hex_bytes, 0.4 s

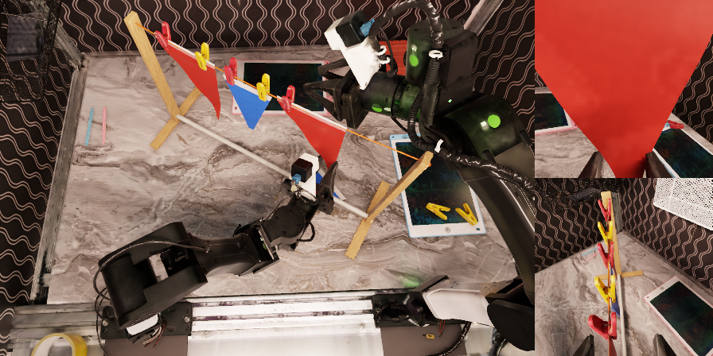R 78 466 349, -77 40 50, 57 7 82, 42. L 119 678 297, 51 -2 86, 82 -28 -49, 32. Camera 866, -1 93 37, 100 1 0

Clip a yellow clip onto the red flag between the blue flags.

6F397162D689755B6A8A2800800800800800800B87
